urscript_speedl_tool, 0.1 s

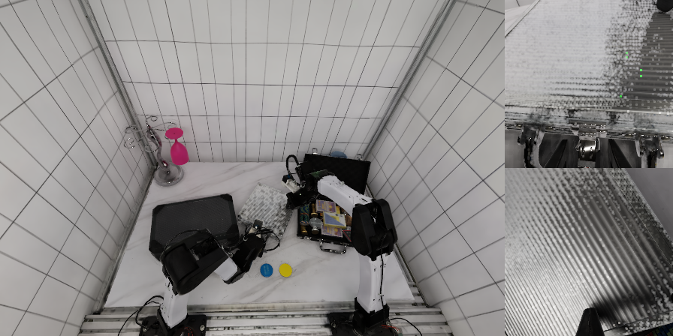R 175 797 518, -39 92 8, 83 31 47, 0. L 38 851 418, 29 46 84, 93 6 -35, 32. Camera 877, 2 73 68, 100 -2 0

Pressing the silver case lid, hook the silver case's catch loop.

speedl(in_tool([0.000, 0.000, 0.000, 0.00, 0.00, 0.00]), a=5) # right
rq_move(255) # right
speedl(in_tool([0.000, 0.000, 0.000, 0.00, 0.00, 0.00]), a=5) # left
rq_move(164) # left
